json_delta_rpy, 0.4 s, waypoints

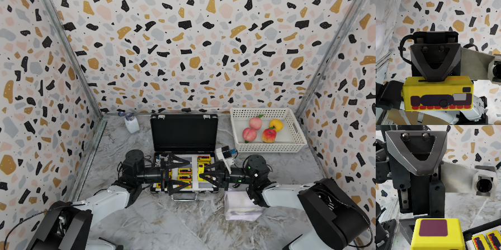R 251 -6 202, 8 100 0, 93 -8 -35, 24. L 244 57 207, 10 -99 -9, 36 -4 93, 94. Camera -126 47 873, 67 0 -74, 1 -100 0

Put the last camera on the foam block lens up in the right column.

{"right": {"position": {"x": 0.0, "y": 0.0, "z": -0.7}, "rotation": {"roll": -0.1, "pitch": 0.2, "yaw": 0.0}, "grip": 0.16}, "left": {"position": {"x": 6.2, "y": -44.2, "z": -2.0}, "rotation": {"roll": -0.7, "pitch": 0.1, "yaw": -0.5}, "grip": 1.00}}
